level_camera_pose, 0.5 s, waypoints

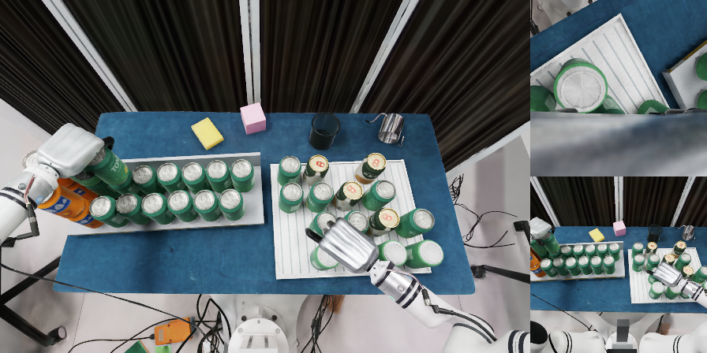R 150 687 113, -30 95 12, -82 -32 48, 85, tips -28 78 137, -35 147 143, -42 84 99, -60 84 95, -65 80 62. L -386 603 285, 7 99 12, 50 -14 86, 62, tips 18 84 133, 32 136 144, 34 83 89, 46 79 72, 62 74 65. Camera 861, 0 93 38, 100 0 0
R537672278470595512418468548085t500500500i500500500m500500500r500500500l500500500 L403651321507599512550486586062t500500500i500500500m500500500r500500500l500500500

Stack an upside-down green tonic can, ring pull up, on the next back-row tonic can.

R539673277476596513416473547092t500501499 L402653322507599513549486586015
